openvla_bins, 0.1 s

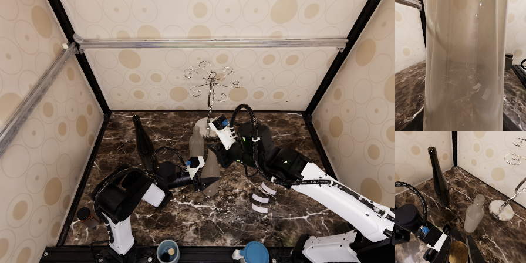R 48 40 688, -66 -18 73, 68 -57 46, 20. L 61 154 829, 97 -19 16, 25 75 -61, 65. Camera 899, 0 -63 -77

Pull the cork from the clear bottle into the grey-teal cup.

128 125 125 130 127 130 0 128 128 128 129 128 127 69
